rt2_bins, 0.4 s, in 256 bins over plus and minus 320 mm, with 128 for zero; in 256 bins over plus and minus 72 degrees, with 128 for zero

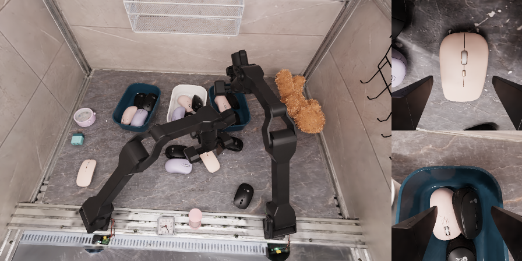R 549 -173 100, 49 7 -87, 14 -99 0, 68. L 252 -76 29, -16 -8 -98, 49 -87 0, 77. Camera -111 -24 821, 52 1 -85, 4 -100 2

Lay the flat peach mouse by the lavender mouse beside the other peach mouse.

0 128 128 128 128 128 128 50 128 128 124 128 128 128 138
